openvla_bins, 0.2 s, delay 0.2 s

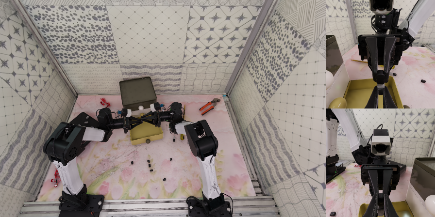R -108 54 864, -99 8 -14, -15 -79 59, 11. L -128 73 884, 99 -9 15, 16 79 -59, 9. Camera 908, 1 -61 -79

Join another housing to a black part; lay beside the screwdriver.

128 128 127 128 128 128 0 128 128 127 128 128 128 0
